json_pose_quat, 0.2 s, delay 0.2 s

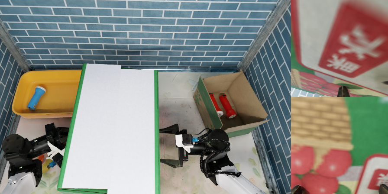R 238 -75 253, 4 100 1, 99 -4 15, 93. L 295 203 251, 43 -90 0, -37 -18 -91, 0. Camera -5 5 963, 52 -5 -85, -2 -100 4
{"right": {"position": [0.238, -0.075, 0.253], "rotation": [0.453, -0.470, -0.525, -0.545], "gripper": 0.093}, "left": {"position": [0.295, 0.203, 0.251], "rotation": [0.006, -0.295, 0.641, -0.708], "gripper": 0.000}}

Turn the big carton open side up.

{"right": {"position": [0.253, -0.089, 0.241], "rotation": [0.454, -0.481, -0.520, -0.541], "gripper": 0.094}, "left": {"position": [0.274, 0.211, 0.244], "rotation": [-0.005, -0.279, 0.652, -0.705]}}
